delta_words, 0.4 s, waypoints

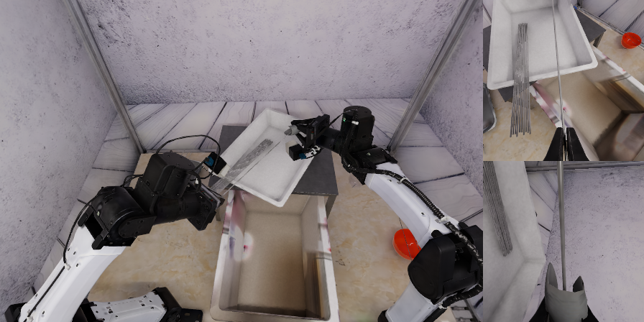R 141 505 596, -70 17 69, -11 -99 13, 22. L -73 508 345, 54 66 52, 70 -1 -72, 3. Camera 883, -3 74 68, 100 4 0

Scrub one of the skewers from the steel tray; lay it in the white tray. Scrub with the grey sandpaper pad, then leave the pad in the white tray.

R right 1 up 2 tipaway 1 close 4 L left 2 up 1 away 3 ccw 1 close 3
